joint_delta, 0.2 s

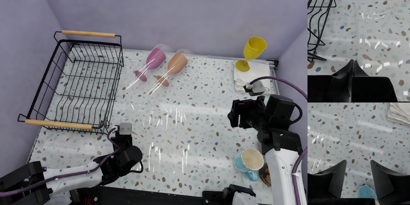R joints -13 61 53 -35 -18 -15, 299 -323 182, 74 14 -66, 18 -98 -1, 56. L joints -62 84 26 14 -55 -37, 249 112 50, 91 4 -40, 3 -100 -3, 1. Camera 5 -14 867, 44 1 -90, 1 -100 0

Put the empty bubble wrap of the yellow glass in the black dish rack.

R500500500500500500501 L475385642225508471499
